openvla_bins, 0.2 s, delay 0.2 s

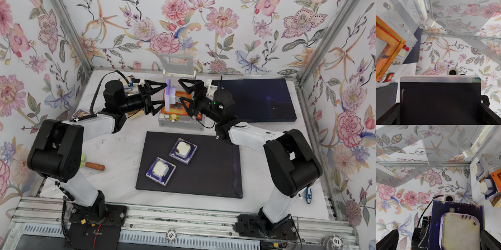R -20 -125 815, -76 -54 37, 0 56 83, 93. L -92 -116 844, 90 -30 30, 4 -64 -77, 87. Camera 865, 1 -55 -83

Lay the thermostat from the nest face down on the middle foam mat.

128 127 128 128 128 128 254 128 128 128 128 128 128 189
